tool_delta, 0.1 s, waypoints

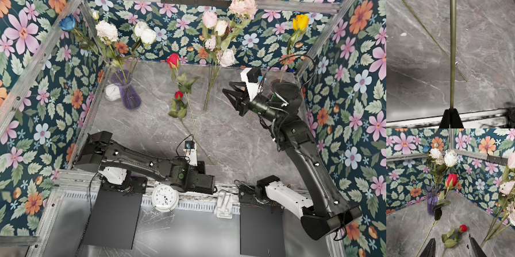R 126 533 427, -75 12 65, 65 1 76, 34. L 25 807 259, 27 76 60, 96 -27 -10, 4. Camera 946, 1 89 46, 100 -1 0

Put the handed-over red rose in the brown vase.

R511503502496502499499 L517507494487514509496
